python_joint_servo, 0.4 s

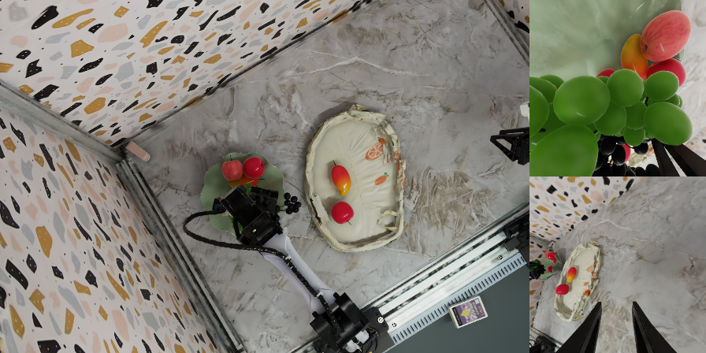R joints -4 49 38 -35 -24 20, 261 -260 172, 68 34 -64, -4 -86 -50, 38. L joints 10 112 92 -59 13 -38, 414 342 111, 25 -21 -95, 69 -64 32, 76. Camera 335 385 1430, 11 -7 -99, -50 -86 0
right.servo_j([-0.077, 0.852, 0.662, -0.607, -0.412, 0.355])
right.gripper.move(0.038)
left.servo_j([0.171, 1.949, 1.597, -1.026, 0.233, -0.668])
left.gripper.move(0.076)

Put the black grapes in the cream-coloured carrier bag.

left.servo_j([0.144, 1.947, 1.604, -1.040, 0.245, -0.649])
left.gripper.move(0.072)
